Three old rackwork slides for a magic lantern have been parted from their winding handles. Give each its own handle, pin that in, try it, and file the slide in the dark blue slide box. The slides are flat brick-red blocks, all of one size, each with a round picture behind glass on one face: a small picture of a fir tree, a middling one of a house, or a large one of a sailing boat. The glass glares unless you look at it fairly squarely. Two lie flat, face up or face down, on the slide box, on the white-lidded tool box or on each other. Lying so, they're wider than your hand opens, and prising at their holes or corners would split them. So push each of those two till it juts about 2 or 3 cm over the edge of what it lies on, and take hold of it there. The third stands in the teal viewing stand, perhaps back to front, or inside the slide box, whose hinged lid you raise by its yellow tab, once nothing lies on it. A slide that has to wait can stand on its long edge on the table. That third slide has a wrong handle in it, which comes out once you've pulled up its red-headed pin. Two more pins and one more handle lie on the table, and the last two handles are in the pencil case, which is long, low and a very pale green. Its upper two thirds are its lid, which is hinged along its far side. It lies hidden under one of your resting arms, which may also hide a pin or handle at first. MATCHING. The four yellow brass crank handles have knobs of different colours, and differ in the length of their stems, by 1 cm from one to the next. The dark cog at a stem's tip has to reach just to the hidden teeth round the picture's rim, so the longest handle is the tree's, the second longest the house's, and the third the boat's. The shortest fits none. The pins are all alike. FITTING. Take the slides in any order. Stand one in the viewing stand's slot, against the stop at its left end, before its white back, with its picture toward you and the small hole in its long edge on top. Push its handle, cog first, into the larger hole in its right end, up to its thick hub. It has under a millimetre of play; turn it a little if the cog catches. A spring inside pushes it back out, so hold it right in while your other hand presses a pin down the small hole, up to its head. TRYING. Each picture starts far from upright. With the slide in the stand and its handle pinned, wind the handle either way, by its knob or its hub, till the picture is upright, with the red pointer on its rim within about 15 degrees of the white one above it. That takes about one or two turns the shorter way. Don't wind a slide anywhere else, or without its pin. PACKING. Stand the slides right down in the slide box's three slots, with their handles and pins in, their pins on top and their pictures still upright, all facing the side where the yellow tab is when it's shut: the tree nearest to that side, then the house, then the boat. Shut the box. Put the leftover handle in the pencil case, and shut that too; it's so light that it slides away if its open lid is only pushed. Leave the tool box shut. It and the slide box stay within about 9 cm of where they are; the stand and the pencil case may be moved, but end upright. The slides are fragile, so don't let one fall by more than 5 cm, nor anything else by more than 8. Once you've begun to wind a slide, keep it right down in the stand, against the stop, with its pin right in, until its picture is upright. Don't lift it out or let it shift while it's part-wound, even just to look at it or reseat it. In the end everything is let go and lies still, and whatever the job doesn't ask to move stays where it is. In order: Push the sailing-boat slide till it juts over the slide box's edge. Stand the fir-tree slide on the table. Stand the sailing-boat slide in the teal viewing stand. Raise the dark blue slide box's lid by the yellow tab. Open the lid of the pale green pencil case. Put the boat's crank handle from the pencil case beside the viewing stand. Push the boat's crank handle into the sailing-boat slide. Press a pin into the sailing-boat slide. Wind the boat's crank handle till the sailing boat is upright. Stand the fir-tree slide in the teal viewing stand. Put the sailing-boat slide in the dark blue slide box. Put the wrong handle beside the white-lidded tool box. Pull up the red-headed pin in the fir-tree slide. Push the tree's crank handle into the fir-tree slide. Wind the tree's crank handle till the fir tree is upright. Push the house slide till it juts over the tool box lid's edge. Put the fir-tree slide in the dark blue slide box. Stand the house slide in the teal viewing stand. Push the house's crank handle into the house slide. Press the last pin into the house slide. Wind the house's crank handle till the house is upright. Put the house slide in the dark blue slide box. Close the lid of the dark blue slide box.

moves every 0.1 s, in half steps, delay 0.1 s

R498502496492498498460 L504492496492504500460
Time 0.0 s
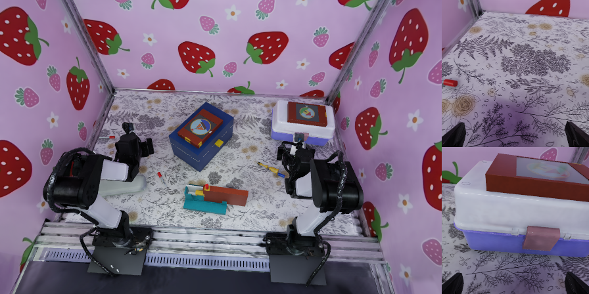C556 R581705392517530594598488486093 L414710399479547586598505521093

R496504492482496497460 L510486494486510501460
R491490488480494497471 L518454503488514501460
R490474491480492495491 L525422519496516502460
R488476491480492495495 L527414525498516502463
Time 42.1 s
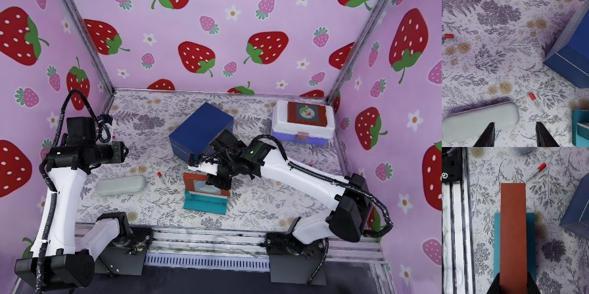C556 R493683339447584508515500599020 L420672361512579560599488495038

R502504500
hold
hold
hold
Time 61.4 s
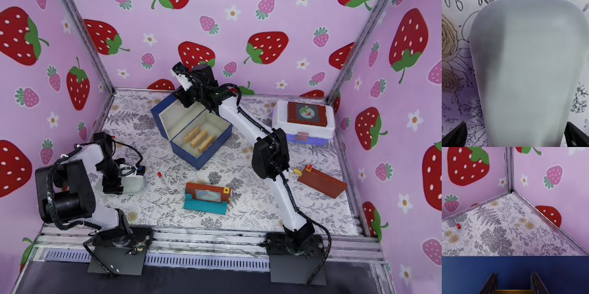C556 R460665425428544554561500580030 L404723354500600502515502401090

R502512498 L500504492496500500470
R502514498 L498502496498500500484
R502514498
R502514498
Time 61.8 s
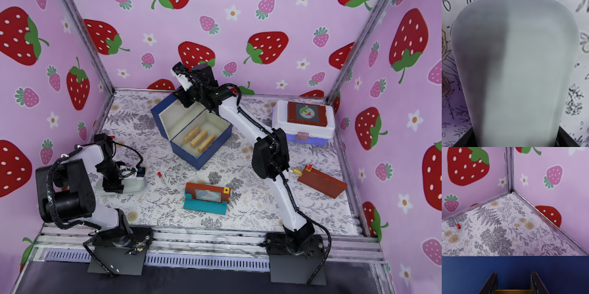C556 R460665425428544554561500580030 L404723353500600500515500401064

R502514498
R502514498 L498496494494500500506
R502514498 L500490492490500501500
R502512498 L500488492486500499500
R502514498 L500486492482498499500
R502514498 L500484492474498497500
R502514498 L500482492468498496500
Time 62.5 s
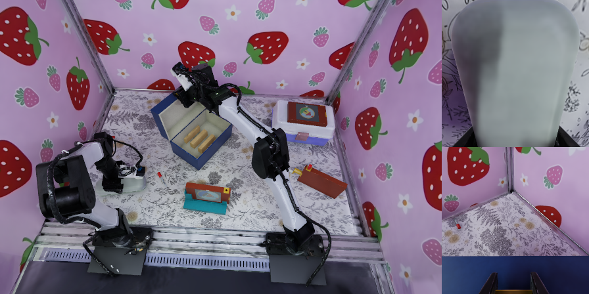C556 R460665425428544554561500580030 L404723353501600495515495401064

R502514498 L500480492464500496500
R502514498 L502480492462500496500
R502514498 L504480492460500496500
R502514498 L504478492460500496500
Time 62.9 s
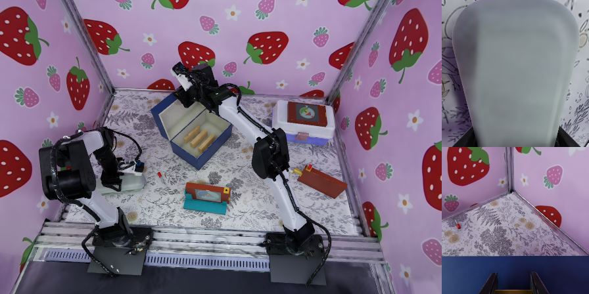C556 R460665425428544554561500580030 L404722353505598479514478403064

R502514498 L504480492460500498500
R502514498 L506480492460500498500
R502514498 L506480492460500498500
R502514498 L504480494458500498500
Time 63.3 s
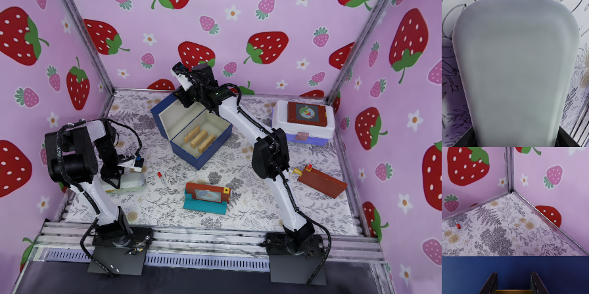C556 R460665425428544554561500580030 L403720354508592461514460409064

R502514498 L504484496462500498500
R502514498 L504486496464500498500
R502514498 L504490498472502499500
R502514498 L504492500478502499500
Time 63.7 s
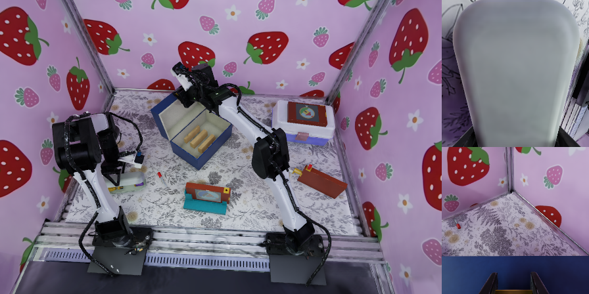C556 R460665425428544554561500580030 L403719355510584446512445417064

R502514498 L504494498486502501500
R502514498 L504496498490502503500
R502514498 L504496496492502502524
R502514498 L504496498492502502524
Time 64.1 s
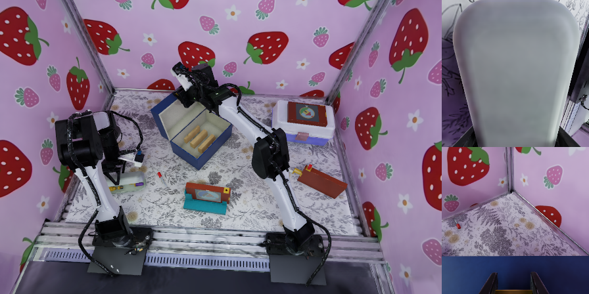C556 R460665425428544554561500580030 L403719356511581442512441420069

R502514498 L504494496492502502515
R502514498 L504490496494502502500
R502514498 L504488496494502502500
R502514498 L504490492494500500500
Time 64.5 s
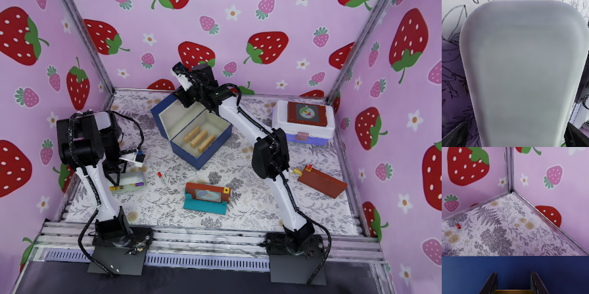C556 R460665425428544554561500580030 L403719356510581442512441420088

R502514498 L502492494504500502500
R502514498 L500494498514500503500
R502514498 L500494500526500505500
R502514498 L498490506538500506500
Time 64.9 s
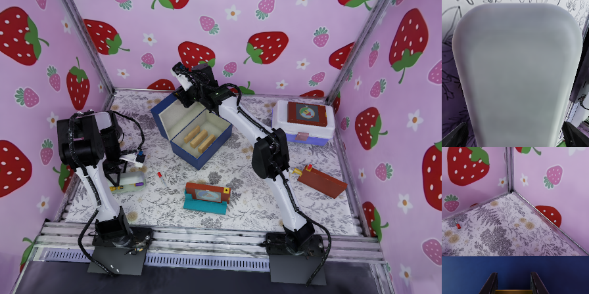C556 R460665425428544554561500580030 L404719355509581442512441420088

R502514498 L497490514544500506500
R502514498 L497494518546500506500
R502514498 L497498520546502506500
R502514498 L497498520546502506500
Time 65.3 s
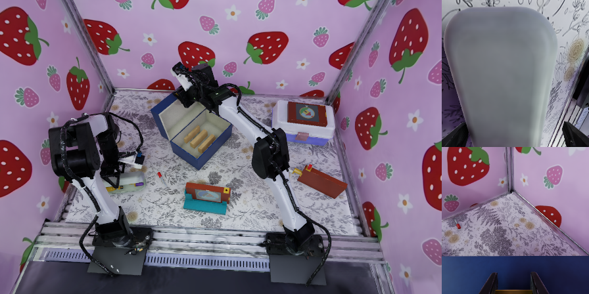C556 R460665425428544554561500580030 L404716354506590456514455412088

R502514498 L495498524548502506500
R502514498 L495496526548502504500
R502514498 L495498526548502504500
R502514498 L495498526550500503500
